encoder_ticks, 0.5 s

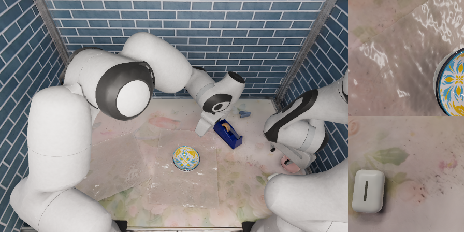R joints -29 0 10 -166 5 159 -99, 300 -408 102, -11 7 -99, 86 51 -6, 62. L joints -27 29 -22 -111 21 122 114, 400 -100 150, -7 25 -96, -76 61 22, 76. Camera -142 41 863, 65 0 -76, 1 -100 0
1717,2048,2167,160,2103,3853,919,62,1744,2373,1797,786,2284,3435,3344,76

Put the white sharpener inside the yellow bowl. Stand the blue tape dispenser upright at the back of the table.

1717,2048,2167,160,2103,3853,919,62,1749,2378,1786,826,2292,3464,3387,78
